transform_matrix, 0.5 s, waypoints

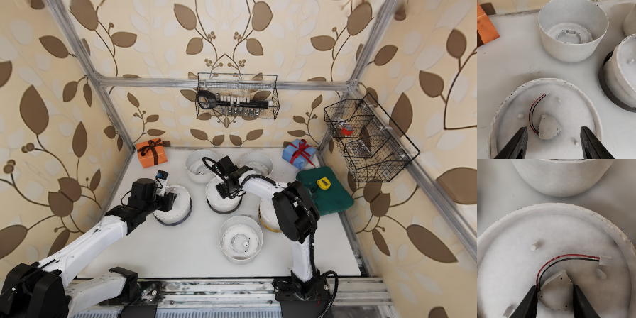R 382 -19 86, 36 26 -90, 60 -80 1, 35. L 323 212 146, 72 -19 -67, -26 -96 0, 54. Camera -117 -52 863, 66 -3 -75, -3 -100 2
right matrix: 0.714 0.602 0.358 0.382 0.541 -0.798 0.265 -0.019 0.445 0.005 -0.895 0.086; gripper: 0.035
left matrix: 0.644 -0.263 0.718 0.323 -0.178 -0.965 -0.194 0.212 0.744 -0.002 -0.668 0.146; gripper: 0.054

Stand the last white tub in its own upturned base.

right matrix: 0.713 0.605 0.355 0.382 0.544 -0.796 0.265 -0.018 0.443 0.004 -0.896 0.082; gripper: 0.054
left matrix: 0.643 -0.263 0.719 0.318 -0.178 -0.965 -0.194 0.214 0.745 -0.004 -0.667 0.145
